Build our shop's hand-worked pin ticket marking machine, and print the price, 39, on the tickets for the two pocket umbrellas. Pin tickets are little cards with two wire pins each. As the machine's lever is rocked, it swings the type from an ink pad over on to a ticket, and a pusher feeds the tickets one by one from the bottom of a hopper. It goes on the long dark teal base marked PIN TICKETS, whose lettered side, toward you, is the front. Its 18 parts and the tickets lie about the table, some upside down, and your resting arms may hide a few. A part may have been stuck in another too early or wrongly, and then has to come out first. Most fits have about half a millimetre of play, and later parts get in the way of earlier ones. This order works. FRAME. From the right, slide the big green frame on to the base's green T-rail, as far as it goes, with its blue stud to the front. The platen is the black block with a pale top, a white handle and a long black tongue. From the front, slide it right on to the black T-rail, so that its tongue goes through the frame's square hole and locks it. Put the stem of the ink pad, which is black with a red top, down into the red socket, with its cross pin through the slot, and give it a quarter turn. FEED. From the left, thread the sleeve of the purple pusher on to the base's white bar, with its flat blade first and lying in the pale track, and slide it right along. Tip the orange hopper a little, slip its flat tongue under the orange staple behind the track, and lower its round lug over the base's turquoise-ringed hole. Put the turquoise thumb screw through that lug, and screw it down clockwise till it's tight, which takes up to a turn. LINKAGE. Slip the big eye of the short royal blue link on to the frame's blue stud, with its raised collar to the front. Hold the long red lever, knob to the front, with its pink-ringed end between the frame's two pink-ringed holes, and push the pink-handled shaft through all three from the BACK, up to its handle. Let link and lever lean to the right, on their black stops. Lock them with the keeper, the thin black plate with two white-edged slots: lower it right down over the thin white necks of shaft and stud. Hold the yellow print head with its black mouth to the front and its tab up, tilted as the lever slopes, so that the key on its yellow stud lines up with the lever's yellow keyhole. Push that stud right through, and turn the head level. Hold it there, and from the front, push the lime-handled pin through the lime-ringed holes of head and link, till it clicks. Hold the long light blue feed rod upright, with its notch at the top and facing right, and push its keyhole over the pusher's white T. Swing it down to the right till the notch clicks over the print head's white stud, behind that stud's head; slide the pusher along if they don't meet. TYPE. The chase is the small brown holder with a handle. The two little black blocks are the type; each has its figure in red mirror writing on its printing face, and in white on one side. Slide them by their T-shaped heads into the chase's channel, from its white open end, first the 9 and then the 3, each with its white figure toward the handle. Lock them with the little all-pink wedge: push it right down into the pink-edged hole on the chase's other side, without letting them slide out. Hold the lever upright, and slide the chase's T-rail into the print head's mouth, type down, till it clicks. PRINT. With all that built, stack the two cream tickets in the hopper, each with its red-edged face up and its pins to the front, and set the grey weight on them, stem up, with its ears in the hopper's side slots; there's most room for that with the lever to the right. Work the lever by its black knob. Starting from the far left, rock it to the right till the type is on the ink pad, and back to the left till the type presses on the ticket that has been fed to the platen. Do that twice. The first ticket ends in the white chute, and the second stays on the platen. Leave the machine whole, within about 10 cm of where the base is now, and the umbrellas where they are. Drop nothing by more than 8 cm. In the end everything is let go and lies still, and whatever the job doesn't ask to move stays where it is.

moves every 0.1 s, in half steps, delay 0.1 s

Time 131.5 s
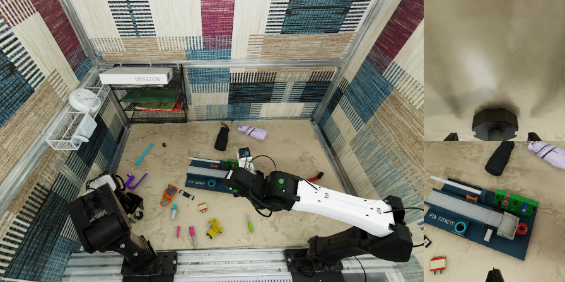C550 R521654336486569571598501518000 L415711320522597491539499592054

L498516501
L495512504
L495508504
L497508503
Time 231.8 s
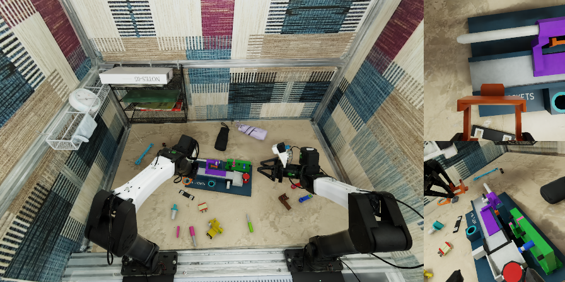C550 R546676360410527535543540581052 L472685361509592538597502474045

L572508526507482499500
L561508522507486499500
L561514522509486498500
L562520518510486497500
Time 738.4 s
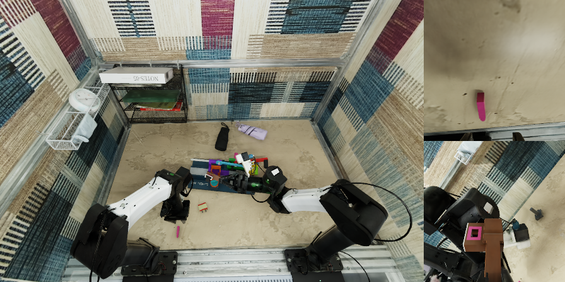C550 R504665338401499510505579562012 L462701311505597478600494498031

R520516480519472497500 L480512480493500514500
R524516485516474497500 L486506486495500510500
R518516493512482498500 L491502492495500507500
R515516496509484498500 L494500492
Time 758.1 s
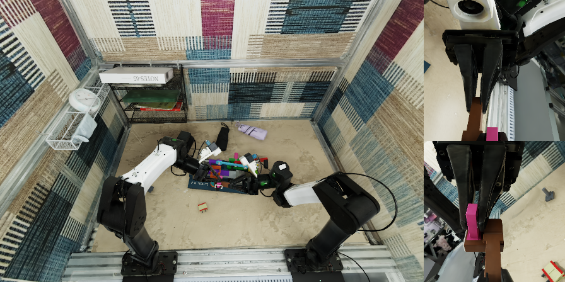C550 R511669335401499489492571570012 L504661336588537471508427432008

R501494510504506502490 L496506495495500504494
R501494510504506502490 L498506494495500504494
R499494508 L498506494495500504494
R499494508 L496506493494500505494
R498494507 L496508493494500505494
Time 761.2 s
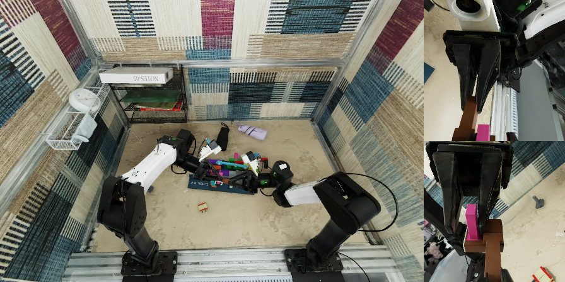C550 R512668338400499496497569572012 L504660338589537472508429430022

R494500471496484498490
R495500473499484498490
R496500477499486498490
R498500479500486500490
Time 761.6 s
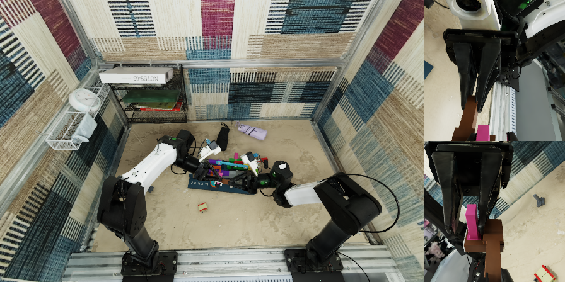C550 R512668337400500495496570571011 L504660337588538472509428431022

R497500481500488500490
R499500483500488500490 L501500504
R498500486503490500490 L501500507
R498500488503492500490 L501500507
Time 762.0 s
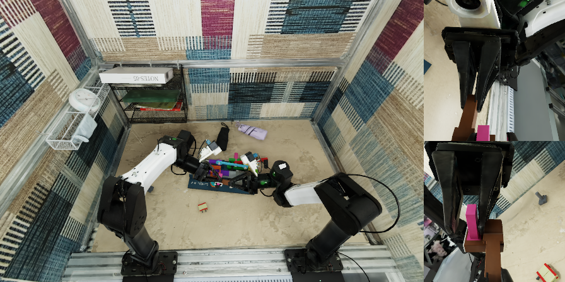C550 R511668337400500493495571570011 L504660337588538471509427433022

R499500490503494500490 L502500509506500498500
R499500490503494500490 L502498509506500498500
R499500490503494500490 L501498507
R499500490503494500490 L501500507
R499500490503494500490 L501500507
R499500490 L501500507
R499500490 L501500507
R499500490 L501500507
R498500491 L501500507
R499500493 L502500506
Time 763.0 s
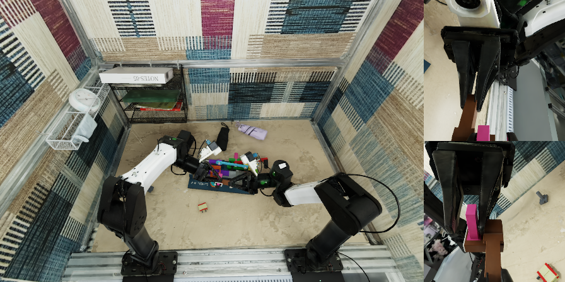C550 R512668337400500493495571570011 L504660337588538471509427433022

R499500493 L502500506
R498500491 L502500506
R498502491 L501500507
R498502491 L501500507
R499502493 L491500505502500499500
R499502493 L484498503499502498500
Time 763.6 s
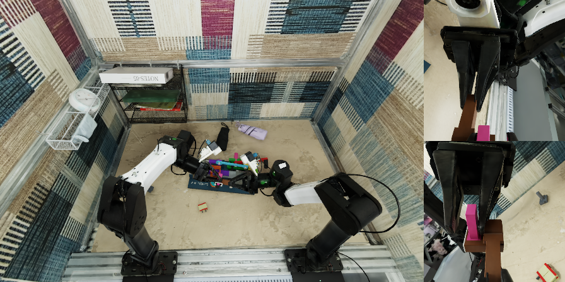C550 R512668337400500493495570571011 L504660337588537471509427432022

R499502493 L470490507500500497500
R499500496 L458484515500496497500
L456482516502494499500
R503506497 L453484522503490500500
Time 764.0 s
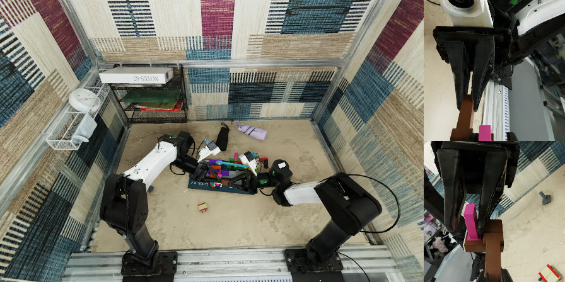C550 R510667336400499491493569572011 L502658336589533468503426433022

R507512496 L451486526501488502500
R513516497 L449488530503486503500
R516518497495502497490 L449490533501486504500
R517520496495500497490 L449490533502486506500
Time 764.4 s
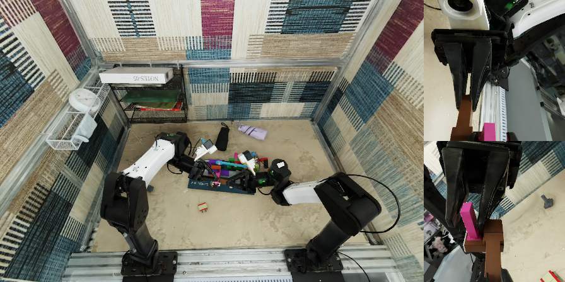C550 R510666336400499490492568573011 L498657338590531470504425434022

R513520494493502495490 L463492524504492505500
R510530518482514491490 L480474504500496497500
R506532532477522491490 L485458497498496491500
R501528536479522491490 L489456496495494491500
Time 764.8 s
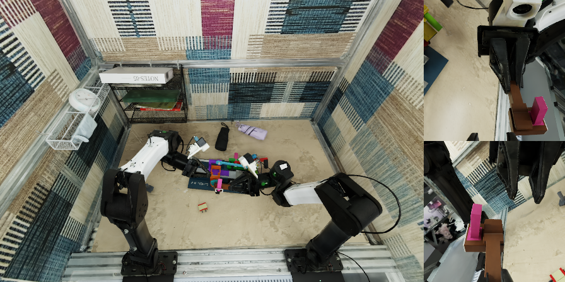C550 R511665331402497480483563576011 L493661343589538475510430430022

R500524534481520493490 L492456494492496491500
R499520533484518493490 L498458491492496491500
R498516525486514496490 L499458490491496492500
R499512517489510496490 L498460488491496492500
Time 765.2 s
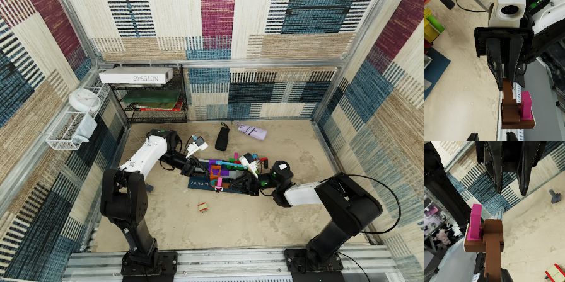C550 R511667334401499487490568573011 L492661343589538475510430429022

R499508508493506498490 L498460488491496492500
R500508503 L498462491492496491500
R500504500 L501466492494496492500
L501474492496498493500
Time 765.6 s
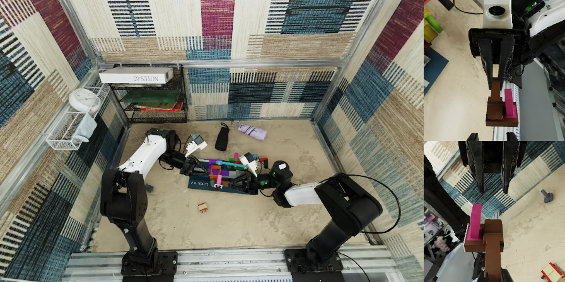C550 R511668335400500490493571571011 L492658343590536475510428431022

L502480493498498494500
L502484496
L502490499
hold
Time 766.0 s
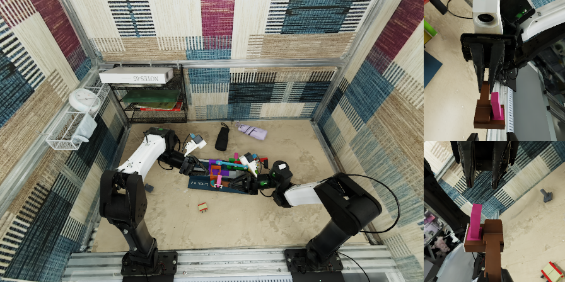C550 R511668335400500490493571570011 L492656342591533475508427432022

hold
hold
hold
hold
hold
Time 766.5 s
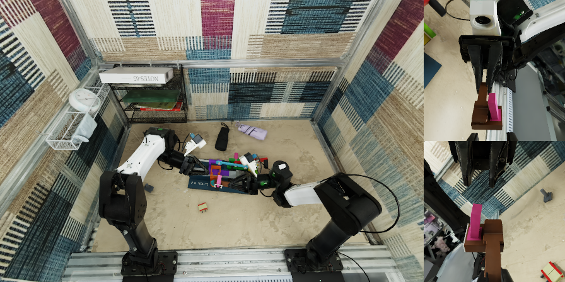C550 R511668335400500490493571570011 L492655342591533475508427432022

hold
hold
hold
hold
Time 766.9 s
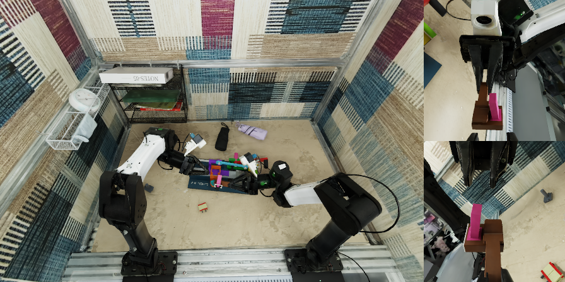C550 R511668335400500490493571571011 L492655342591533476508427433022

R499508496490508495490
R499516493477516491490
R504524473467524483490
R505518454465528480490
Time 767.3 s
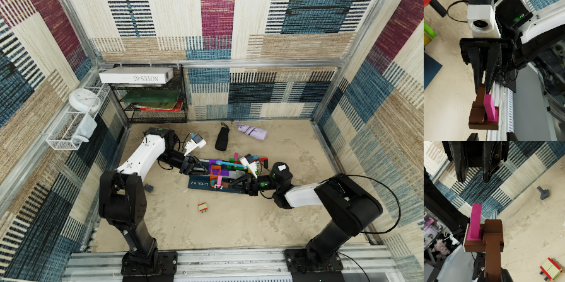C550 R512671334400503495499576565011 L492655342591533476508427432022

R505518456468532477490
R505530472467538476490
R504544502465544472490
R506554516463548469490
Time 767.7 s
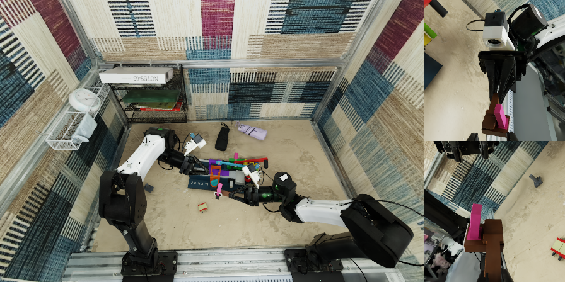C550 R512672325401512507514583553011 L492655342591533476508427432022

R504548536467552470490
R503540547471554472490
R501528560478554474490
R499510567482556476490
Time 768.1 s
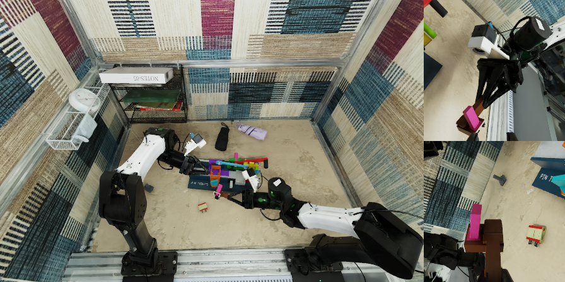C550 R512681329408531526539586533012 L492655342591533476508427432022

R498496569490556479490
R503496566490558479490
R513500559492558478490
R519502557492560475490
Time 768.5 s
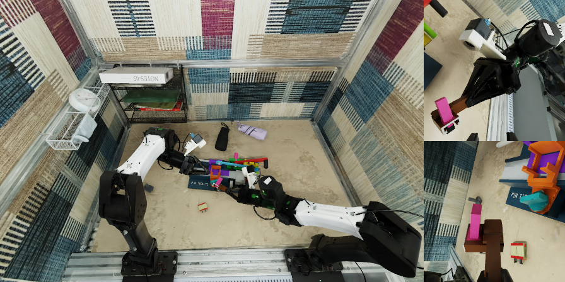C550 R510682337421542544554582518011 L492655342591533476508427432022

R525496552498560476490
R527490548501560476490
R536482543503560476490
R542476540508562475490
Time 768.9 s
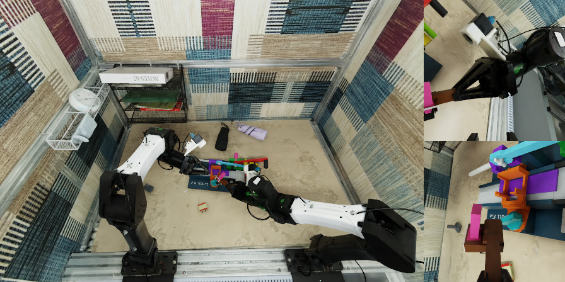C550 R512682342440551561566575502011 L492655342591533476508427432022

R547466534512562477490 L505508503493500511505
R551460530516560476490 L513512510484498521500
R555452524521560475490 L528516518480496532507
R559444521523560475490 L542520525478496539500
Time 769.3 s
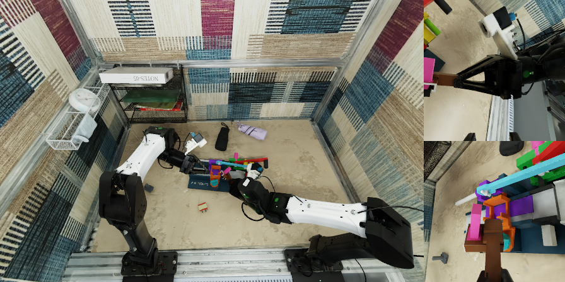C550 R516678345462553576572568489011 L493655343589539476514426434028

R559438511528556474490 L550526531476490543506
R561434504532554473490 L552530540476484546500
R554450493531546466490 L554528546479476544507
R548464486529540460490 L560524552484472543505
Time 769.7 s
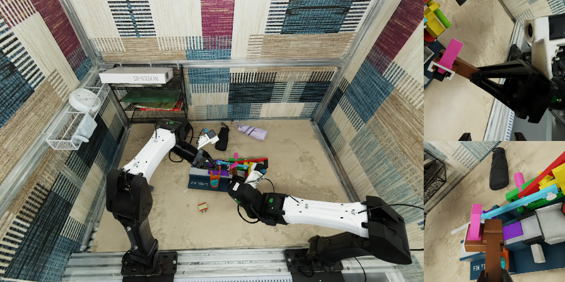C550 R519671345484546587576562481011 L502656347580554474531425442036

R540494479524528451490 L566526557488466539507
R536514475522520445490 L571528563490462535505
R535528473518512443490 L575536564493458529500
R532532473518508443490 L577542569495456522500
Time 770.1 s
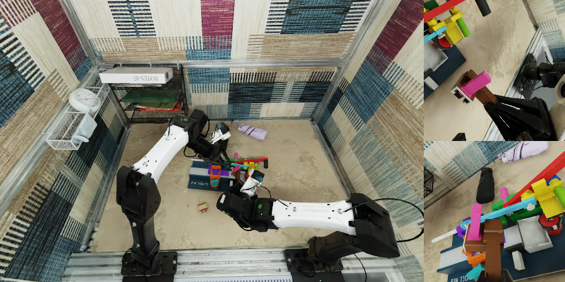C550 R521675341500542591587545480011 L512658353573566482551430450042

R530516480517506455490 L560538559499462517500
R530514480518504456490 L563538559499460511500
R532516479517502455490 L569538560501458507500
R530516480515500456490 L568534553504464505500
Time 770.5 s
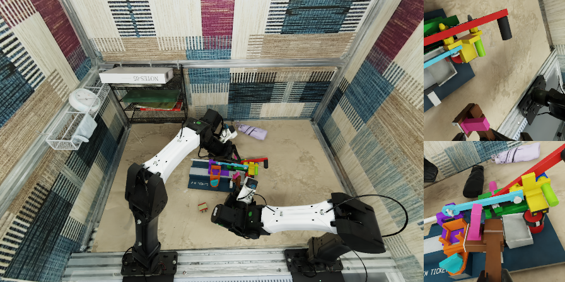C550 R521681337505539592594530482011 L521663359570571493564433462042

R532518479515500453490 L575542549501462502500
R533514480517498455490 L578548546500458500500
R530506483518498459490 L569548541499462498500
R528500487519498463490 L567544535499464496500
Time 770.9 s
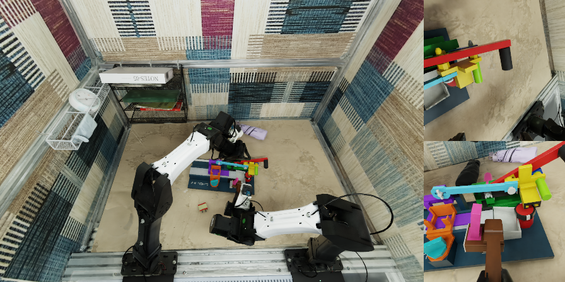C550 R522687334508537592598515486011 L532667362569572503570434473042

R528494490518498466490 L560536533500468494500
R528492492518500469490 L557532530500470494500
R526490494518500472490 L549528527500476494500
R525488495516500476490 L541528520500480494500
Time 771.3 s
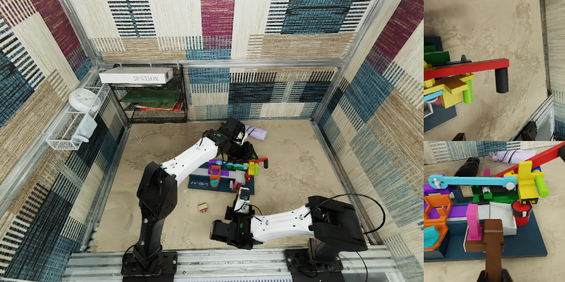C550 R523690332509535593599507487011 L539670364570571511571432483042

R523484496516500479490 L534528518502482496500
R521482498516500479490 L531526515502484496500
R521484498516500479490 L532526513502486496500
R521484498516500479490 L527526511500490497500
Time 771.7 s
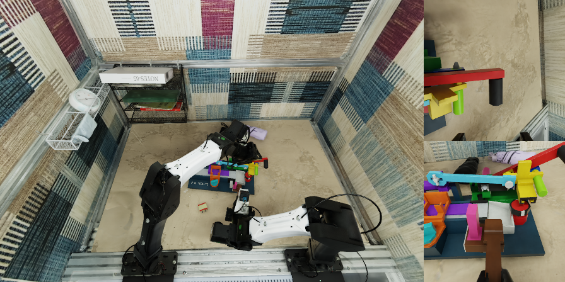C550 R523690332510534594599506488011 L543671365570569515571431488042

R521482498514500480490 L526528509500490497500
R521480498514500480490 L528528508500490497500
R520478499516500481490 L523526509502492499500
R520478499514500483490 L519524507
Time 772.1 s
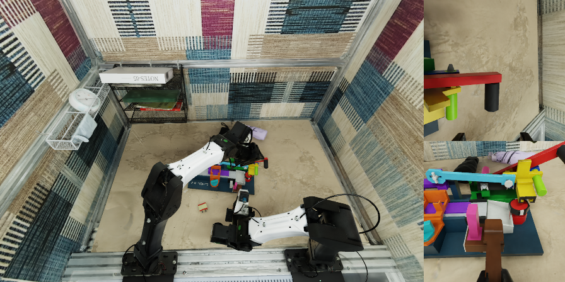C550 R523691332510534594599504488011 L545672365571569517571430491042

R520478499514500483490 L513522510
R518482500513500484490 L511520509
R516484500510500487490 L511520509
R511490501508500491490 L512520508
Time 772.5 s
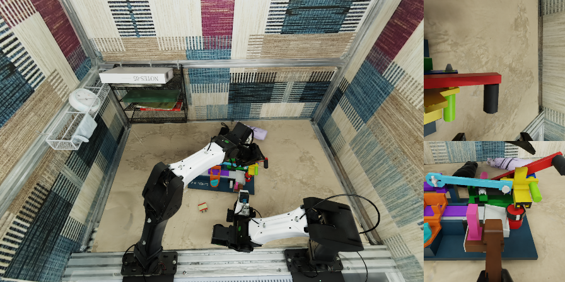C550 R525689332511529595599499488011 L545672365570569518571430492042

R506492500505500496490 L511518507
R503496500 L507514502
L504506502
hold
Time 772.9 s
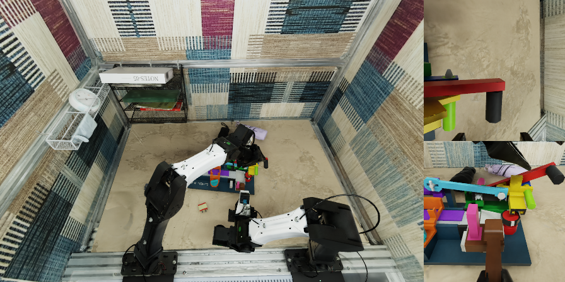C550 R526688332512527596599497488011 L547675366570569519571430492042

hold
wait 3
L510508499
L521518500500502497500
L531528503
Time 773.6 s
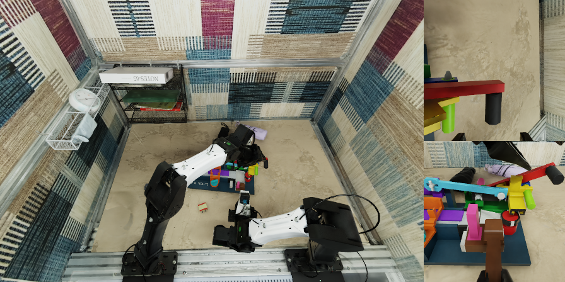C550 R526688332512527596599497488011 L548676366570569519571430492042

L534530503
L525520505
L522508508
L522500510
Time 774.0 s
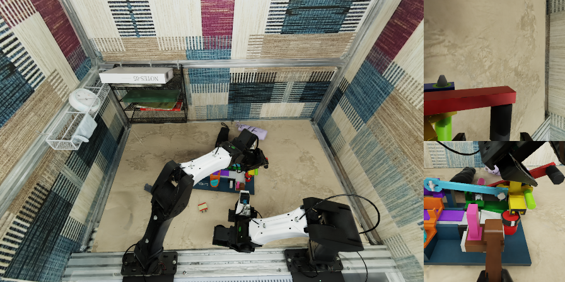C550 R526688332512527596599497488011 L551682365570569517571430492042

L523498512
L523498512
L519492510
L517488511
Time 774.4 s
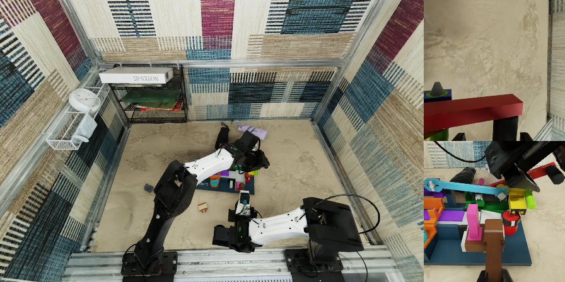C550 R526688332512527596599498488011 L553685366570569517571430492042

L517490511
L520494512
L518494509
L514490507
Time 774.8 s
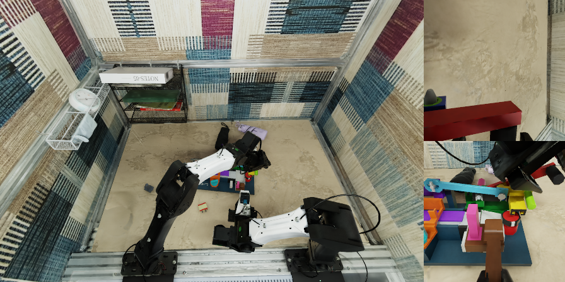C550 R526688332512527596599498488011 L555686366570569517571430492042

L509488508
L506488508
L506488508
L506488508502500499495
L506488508502500499495
L503492503500500500490
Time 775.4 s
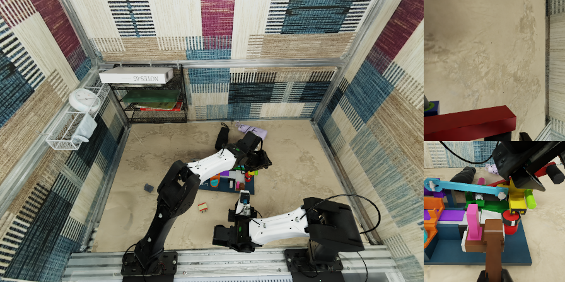C550 R525688332512527596599498488011 L556684367571568519570429491038

L496500498498500501490
L495506497498500504490
L495506497498500504490
L497504497498500501492
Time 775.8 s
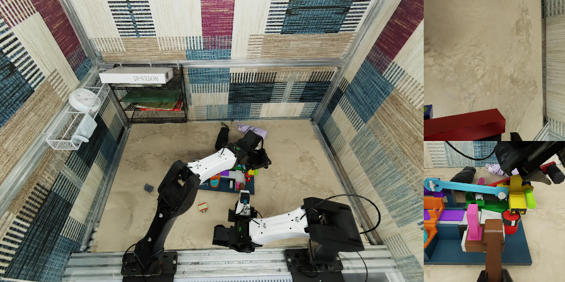C550 R525688332512527596599498488011 L556684367571568518570429491023

hold
hold
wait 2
L500500500500502500495
L500500500500502500495
